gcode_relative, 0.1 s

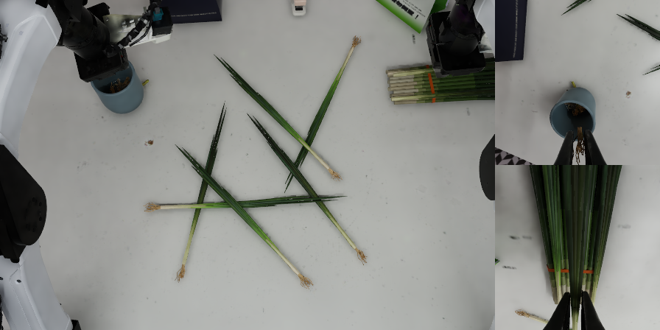R 495 -259 67, 3 1 -100, -99 -13 -3, 7. L 457 261 144, 22 -13 -97, -94 -31 -17, 12. Camera 12 -1 876, 35 7 -93, 4 -100 -6

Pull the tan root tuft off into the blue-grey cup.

T1 G91 G1 X-1.5 Y-0.1 Z-2.5 A-0.1 B0.5 C0.1 S4.3
T2 G91 G1 X8.1 Y3.6 Z0.6 A0.6 B-0.7 C-0.4 S10.2
